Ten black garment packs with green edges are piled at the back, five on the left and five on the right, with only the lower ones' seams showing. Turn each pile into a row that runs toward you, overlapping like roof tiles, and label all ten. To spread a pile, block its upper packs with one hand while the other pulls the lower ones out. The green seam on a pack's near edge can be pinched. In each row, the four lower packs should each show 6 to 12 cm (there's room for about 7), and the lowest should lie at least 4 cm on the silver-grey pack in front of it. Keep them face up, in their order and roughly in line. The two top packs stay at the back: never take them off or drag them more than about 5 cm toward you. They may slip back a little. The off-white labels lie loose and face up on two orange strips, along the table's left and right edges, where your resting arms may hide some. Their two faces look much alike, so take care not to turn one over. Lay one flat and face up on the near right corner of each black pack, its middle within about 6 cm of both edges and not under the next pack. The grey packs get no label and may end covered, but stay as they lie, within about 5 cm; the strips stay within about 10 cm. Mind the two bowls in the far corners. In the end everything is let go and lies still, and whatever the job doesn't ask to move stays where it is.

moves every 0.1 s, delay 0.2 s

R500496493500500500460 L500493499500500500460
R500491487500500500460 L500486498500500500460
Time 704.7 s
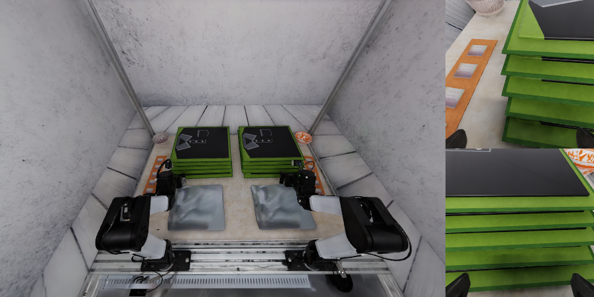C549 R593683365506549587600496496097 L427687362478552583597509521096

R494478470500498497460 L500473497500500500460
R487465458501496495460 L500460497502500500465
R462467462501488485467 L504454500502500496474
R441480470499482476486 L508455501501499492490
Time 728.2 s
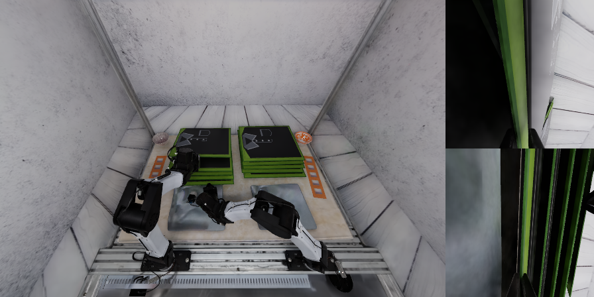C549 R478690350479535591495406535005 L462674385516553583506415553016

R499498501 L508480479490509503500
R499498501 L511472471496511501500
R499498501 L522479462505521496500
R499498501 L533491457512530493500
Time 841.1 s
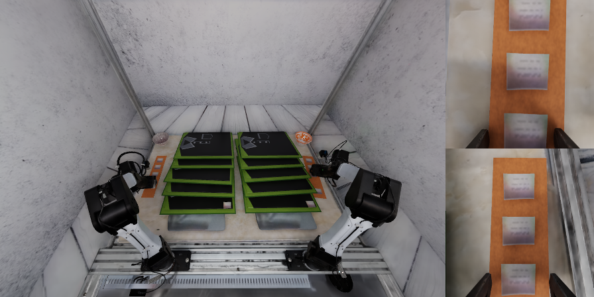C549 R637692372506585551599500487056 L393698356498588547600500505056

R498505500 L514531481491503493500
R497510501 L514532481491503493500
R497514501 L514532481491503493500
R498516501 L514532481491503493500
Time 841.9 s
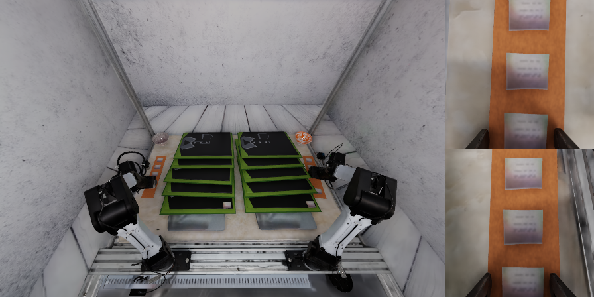C549 R636697372506586550599500488056 L393698356498588547600500505056

R493530475487500504500 L514532481491503493500
R492534471485500505500 L514532481491503493500
R491534471486500506500 L514532481491503493500
R491534472486501506500 L514531481491503493500
R491534472486500506500 L514532481491503493500
R490534472486500506500 L514532481491503493500
R490534472486500506500 L514531481491503493500
R490534472486500506500 L514532481491503493500
R490534472486500506500 L514532481491503493500
R490534472486500506500 L514531481491503493500
R490534472486500506478 L514531481491503493478
R490534472486500506478 L514532481491503493478
R489534472485500506486 L515532481491503492486
R489534472485500506493 L514531481491502493492
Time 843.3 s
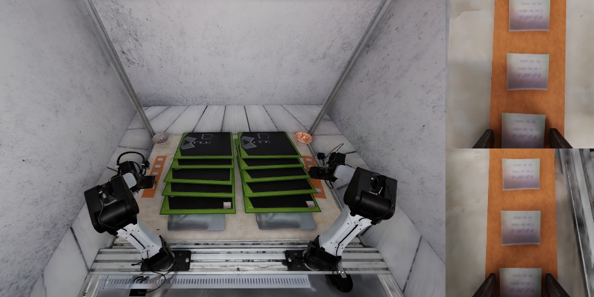C549 R637697372507586550599500487045 L393698356498588547600500504045

R489534471485500506493 L514531481491502493492
R489534472486500506493 L514531482492502493493
R489534472486500506490 L514531482492502493490
R489534471485500506490 L514531481491502493490
R489534471485500506490 L511525485493502494490
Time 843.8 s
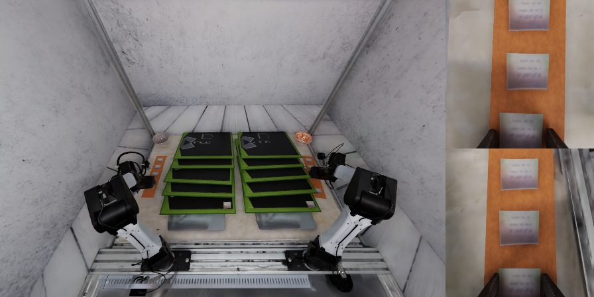C549 R637697372507586551599500487042 L393698356498588547600500504042

R489534471485500506490 L509518489495501496490
R491528476488500505490 L504503495497500498490
R493522481491500504490 L500487500500499500490
R496510490495500503490 L505466499
R499498498500500501490 L509444500
R499484498 L530429499501501500490
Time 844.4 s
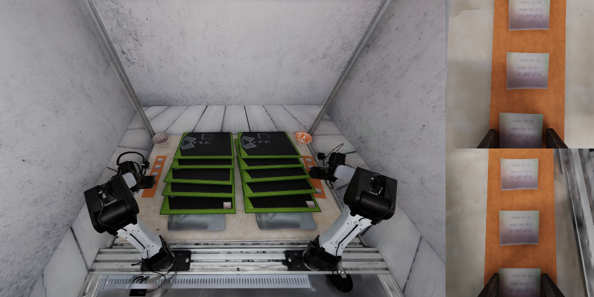C549 R637697372507586551599500487042 L393698355498589545600500505042

R500469498 L549423498
R497456495499499500490 L575443491500502498490
R495443493 L586465484497501496490
R491437490500498499490 L588484481496499496490
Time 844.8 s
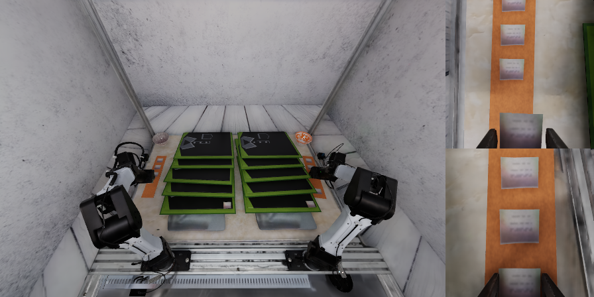C549 R636697371506587549599500487042 L402678354496589545600503503042

R486439485499497499490 L588496478495497496490
R480449477496496500490 L585498479495495497490
R475457470495495500490 L583495482497494497490
R472465465494494500490 L581493483498493497490
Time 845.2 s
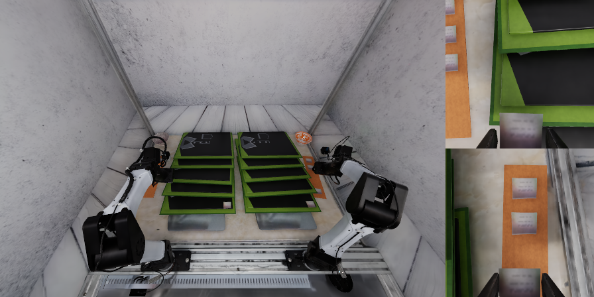C549 R634682369506587549599500488042 L432671348500591541600502495042

R471470462494493500490 L581492483499492497490
R468478459493493500490 L581490486500492498490
R467486456491492500490 L582487490501491497490
R466489455491492500490 L582490491500491497490
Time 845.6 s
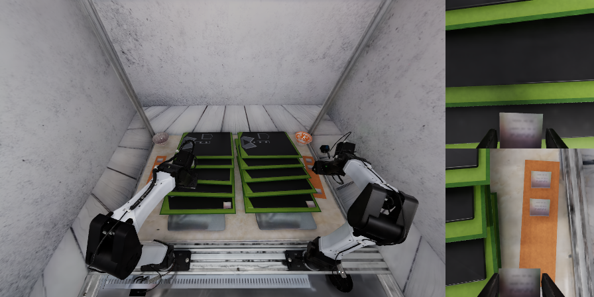C549 R626672361503589546600500493042 L462671341501593536600502491042

R467489456492492500490 L582492489499491497490
R469497459492493500490 L576501491498492498490
R471505462493494500490 L570510493498492498490
R481516474494496500490 L542521498499492498490
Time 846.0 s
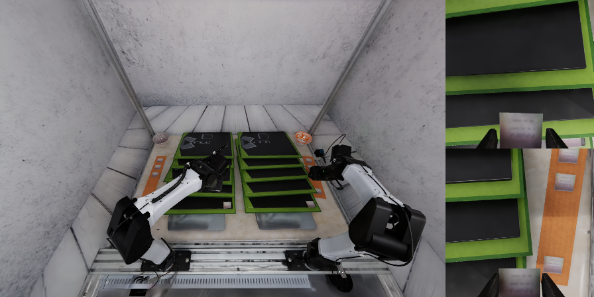C549 R615670351500592539600500500042 L490669336502594535600502491042

R490521485496498500490 L521526503500493498490
R498517496 L506521507502494498490
R500512503 L504519510503496497490
R500506505 L505513509502497497490
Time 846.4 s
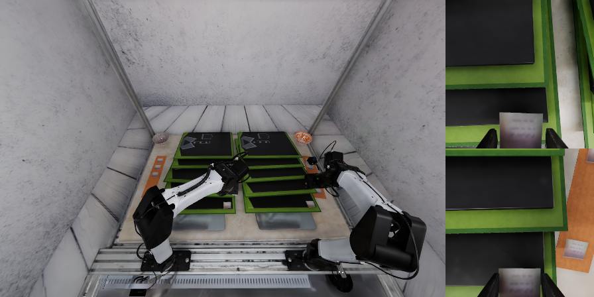C549 R609677343497595532600501505042 L504675333499595532600502494042

R500502503 L505508508502498497490
L505504507502498498490
L504503506502498498490
R500498499 L503504505501498498490
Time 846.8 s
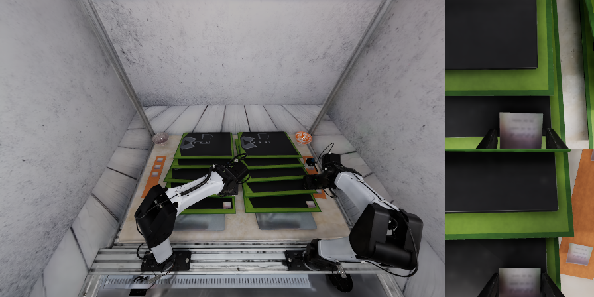C549 R609679344498594534600500505042 L504678334500595532600502495042

R500499498 L503504505
R500498498 L503503504
R500499498 L501503502
R500499498 L501502501
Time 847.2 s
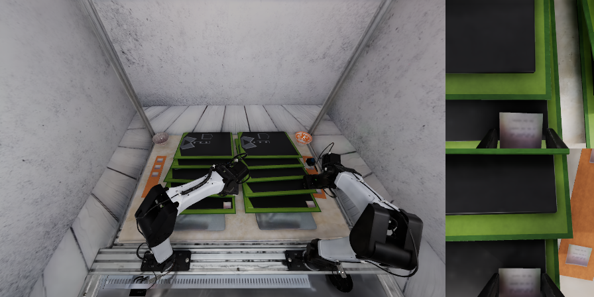C549 R609679344498594534600500505042 L505678335500594533600501496042

R499499498
R499499498
R500499498
hold
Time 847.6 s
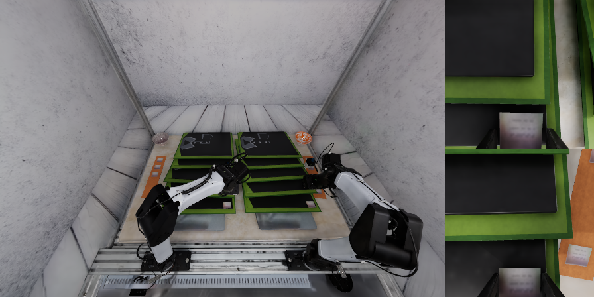C549 R609679344498594534600500505042 L505679336501594534600500497042

hold
hold
hold
R500498500
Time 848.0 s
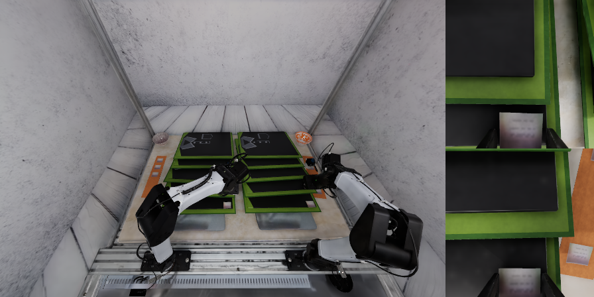C549 R609679344498594533600500505042 L505679336501594534600500497042

R500498501
hold
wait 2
R500499501501500500516 L500500499500500500516
R500499501501500500516 L500500499500500500516
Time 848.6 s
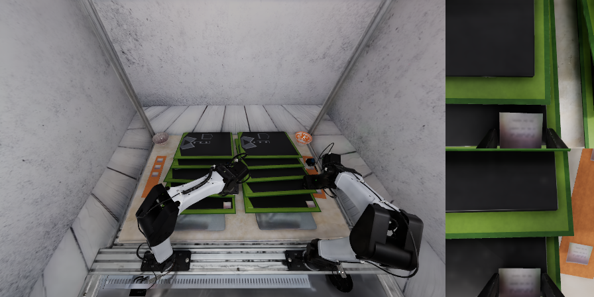C549 R609679344498594533600500505042 L505679336501594534600500497042

R500499501501500500512 L500500499500500500512
hold
hold
hold
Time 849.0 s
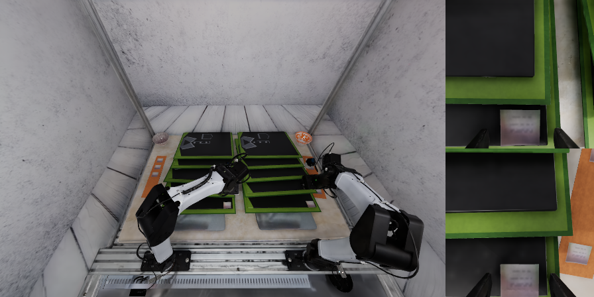C549 R609678344498594534600500505056 L505679336501594534600500497056

R500496500 L499495499
R500491501 L500491499
R500492501 L500491499
R500493501 L501491500
R500493503 L502490502
R500493503 L503490503
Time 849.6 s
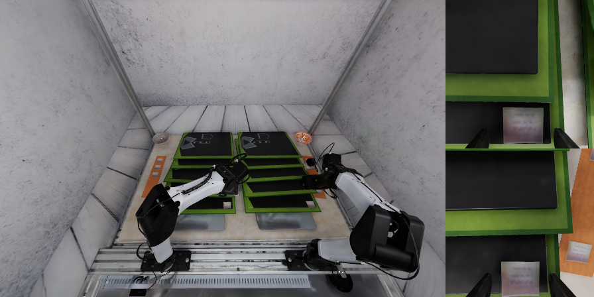C549 R608678343498594533600500505056 L504679335499595533600502497056

R501493504 L503491503
R501492504 L502494501
R501493504 L500496500
R500496502 L500497500
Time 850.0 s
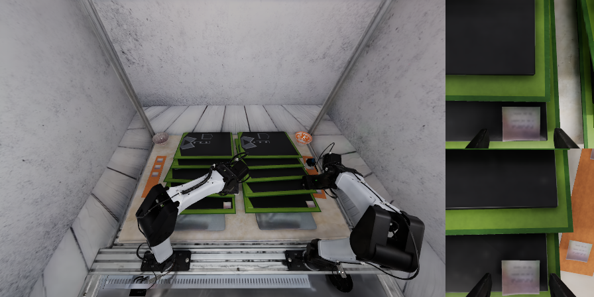C549 R608677343498594534600500505056 L505677336500594533600501497056

L501497500
L501497500
L501497500
L501497500
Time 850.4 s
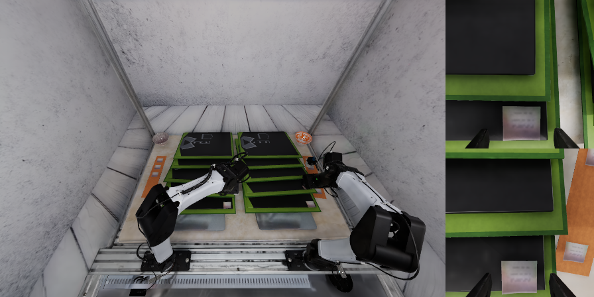C549 R609676344498594534600500505056 L505677336500594533600501497056

L501497500
L501498500
hold
hold
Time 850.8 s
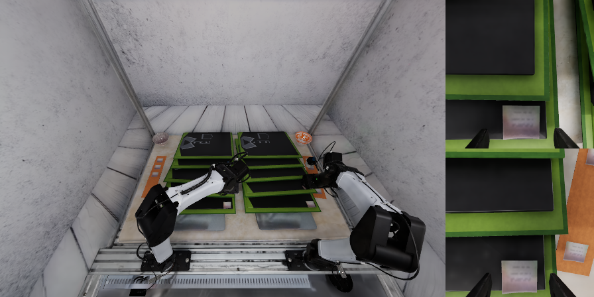C549 R609676344498594534600500505056 L505677336500594533600500497056

hold
L500493498
L500485495
L482477498501500501500
L464473502502500501500
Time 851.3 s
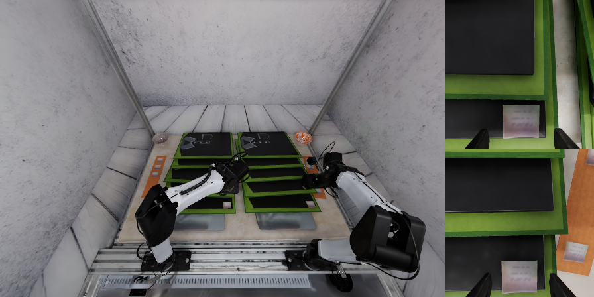C549 R609676344498594534600500505056 L505676336501594534600500498056

R500493499 L441483510502500502500
R500486497 L423498518502500503500
R503477498 L417513520501502505500
R505471499 L424517523501505504500
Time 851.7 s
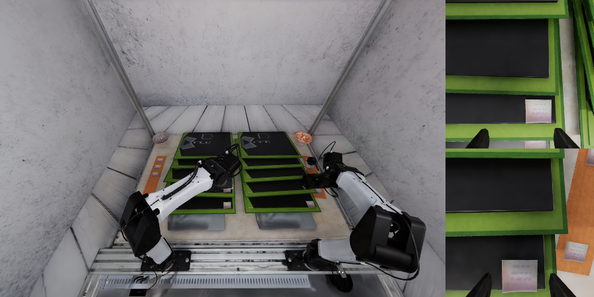C549 R609675344498594534600500505056 L490665339501592539600498503056

R511480508500501500500 L430513526503508502500
R516492515500502500500 L432510529504509500500
R518505521500502500500 L432509529505509500500
R519514525499502501500 L434509530505510500500
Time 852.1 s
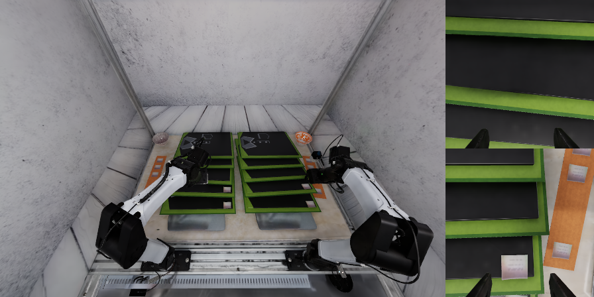C549 R612665347500592540600499503056 L461668346497592539600500508056

R520514530501502501500 L435510530505511500500
R521510534503502500500 L435511531505511500500
R522508536505503499500 L434514532505510500500
R522509537505503499500 L434512535505510500500
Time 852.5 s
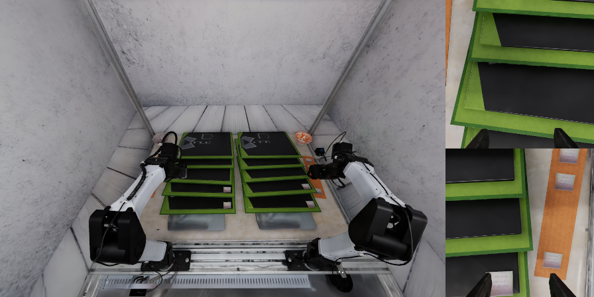C549 R617668354500592539600500499056 L436669354496590543600500509056

R522510536505503500500 L433511538507510500500
R523510537504503500500 L433514539508510500500
R522511536504504500500 L440532534507510500500
R522512536504504500500 L447549530507509500500
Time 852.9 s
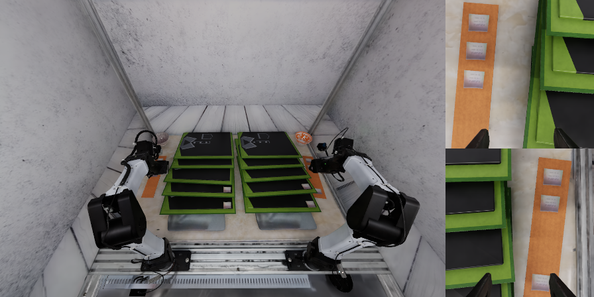C549 R623668362502590543600499497056 L414672362496589544600500509056

R521517534504504500500 L463558525506509500500
R522521533504504500500 L473559523506508500500
R521526531504504500500 L486546518506507500500
R520529530504504500500 L495538512505506500500
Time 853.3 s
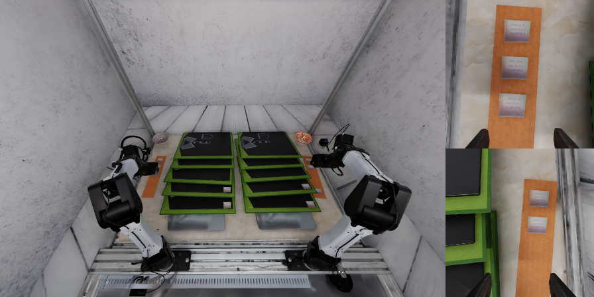C549 R629670372504589546600499494056 L397686368497589546600499507056

R518533528504503500500 L501532504503505499500
R516535526504503500500 L504531499500505498500
R515538523504503500500 L506536490495504496500
R514539520504503500500 L508541482491503494500
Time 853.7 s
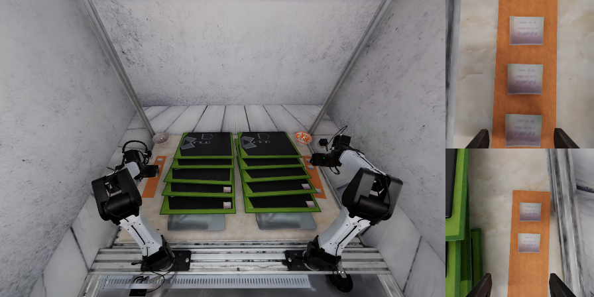C549 R634678379505588548600499491056 L394694371498587549600500505056

R512538517503502500500 L509541478490502494500
R509538512 L510540476489502493500
R505532507 L510537477490502494500
R503525503 L510537477490502494500
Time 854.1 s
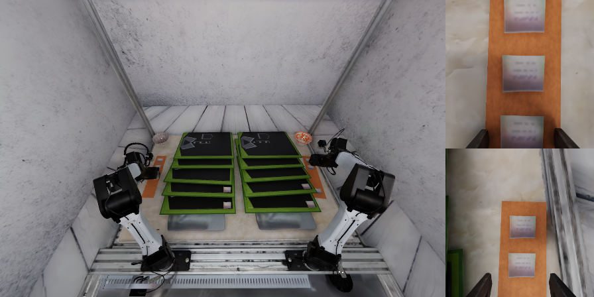C549 R638685385506585552599499489056 L394698370499588547600499504056

R502520500 L509537477490501494500
R501519499 L509537477490501494500
R501520498 L510537477490501494500
R501520497 L510536477490501494500
